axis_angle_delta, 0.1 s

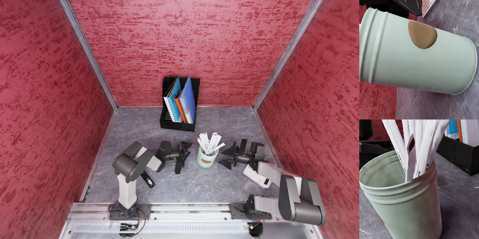R 258 -194 79, 40 87 -29, 87 -46 -18, 71. L 327 -8 73, 20 -95 -22, -34 14 -93, 70. Camera -103 61 880, 63 -1 -77, 0 -100 1

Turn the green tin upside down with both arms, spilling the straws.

right position: -0.6 0.4 -0.3; rotation: 0.46 0.31 0.83 0.9; gripper: 7.2
left position: 0.0 0.0 0.0; gripper: 7.1
